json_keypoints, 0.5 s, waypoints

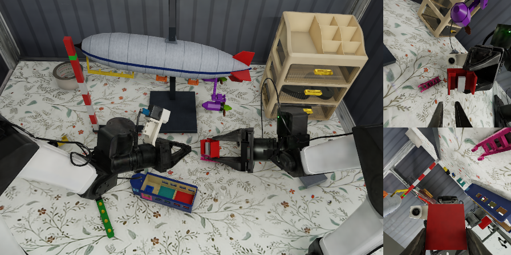R 285 -108 108, 19 96 -22, -69 -3 -72, 44. L 285 -25 106, 37 -89 -27, -63 -46 62, 13. Camera -122 2 696, 63 -6 -78, -4 -100 5
{"right": {"points": [262.1, -222.2, 135.0, 307.1, -106.5, 131.1, 262.7, -108.6, 85.0]}, "left": {"points": [239.8, 81.1, 139.2, 274.2, -32.8, 116.7, 295.2, -17.6, 96.2]}}

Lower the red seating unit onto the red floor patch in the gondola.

{"right": {"points": [263.7, -222.2, 136.5, 304.5, -106.5, 128.8, 268.3, -108.5, 90.1]}, "left": {"points": [239.7, 81.2, 138.9, 274.1, -32.7, 116.1, 295.0, -17.5, 95.5]}}
